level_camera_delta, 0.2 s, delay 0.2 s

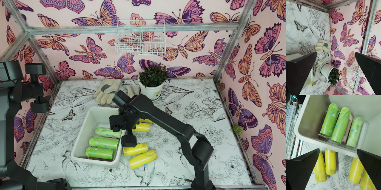R -103 705 348, -40 91 -7, -16 0 99, 81. L -400 508 472, 0 62 78, 2 -78 62, 86. Camera 883, -1 77 63, 100 1 0

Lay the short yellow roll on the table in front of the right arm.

R596523497500499499499 L500500500500500500500
